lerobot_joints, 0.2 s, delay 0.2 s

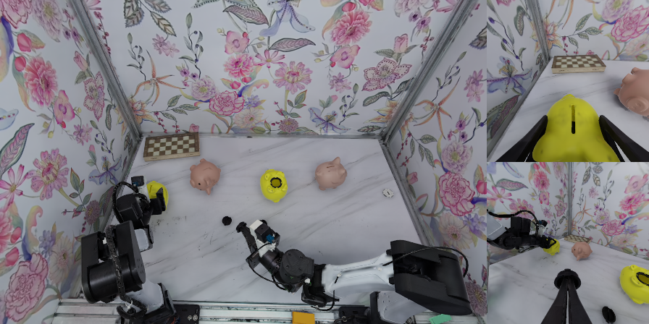R joints 76 90 31 58 33 -1, 187 75 198, 74 68 -1, 68 -74 1, 1. L joints 22 89 23 44 16 5, 375 409 97, 94 9 -34, 10 -100 1, 73. Camera -136 62 884, 64 2 -77, 1 -100 -1
{"right_j1.pos": 76.1, "right_j2.pos": 89.9, "right_j3.pos": 31.4, "right_j4.pos": 57.6, "right_j5.pos": 32.7, "right_j6.pos": -0.7, "right_grip.pos": 1, "left_j1.pos": 21.9, "left_j2.pos": 88.8, "left_j3.pos": 22.8, "left_j4.pos": 44.3, "left_j5.pos": 16.3, "left_j6.pos": 5.3, "left_grip.pos": 78}

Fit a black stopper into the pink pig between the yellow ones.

{"right_j1.pos": 76.1, "right_j2.pos": 89.8, "right_j3.pos": 31.4, "right_j4.pos": 57.6, "right_j5.pos": 32.7, "right_j6.pos": -0.7, "right_grip.pos": 0, "left_j1.pos": 21.7, "left_j2.pos": 89.0, "left_j3.pos": 22.5, "left_j4.pos": 44.5, "left_j5.pos": 14.8, "left_j6.pos": 5.2, "left_grip.pos": 34}
